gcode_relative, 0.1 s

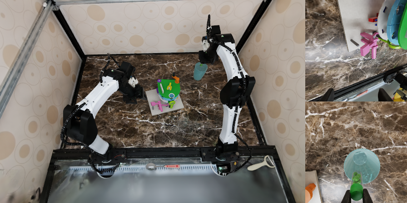R 504 -254 188, 36 4 -93, 10 -99 0, 17. L 262 116 168, -2 -47 -88, 8 -88 47, 59. Camera -150 43 923, 47 1 -88, -2 -100 -2

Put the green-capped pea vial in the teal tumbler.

T1 G91 G1 X2.1 Y-1.1 Z-0.5 A0.0 B-0.1 C-0.2 S0.0
T2 G91 G1 X0.0 Y0.0 Z0.0 A0.0 B-0.1 C0.0 S59.7
